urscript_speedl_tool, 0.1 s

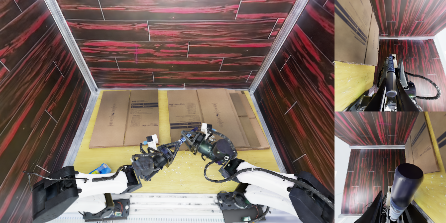R 70 650 366, -80 0 60, 0 100 0, 34. L 40 656 320, 73 3 68, 3 -100 2, 18. Camera 874, 0 79 61, 100 1 0

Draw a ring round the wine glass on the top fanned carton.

speedl(in_tool([-0.138, -0.023, -0.056, 0.01, -0.71, -0.03]), a=5) # right
rq_move(157) # right
speedl(in_tool([-0.066, 0.008, -0.114, 0.02, -0.73, -0.01]), a=5) # left
rq_move(255) # left
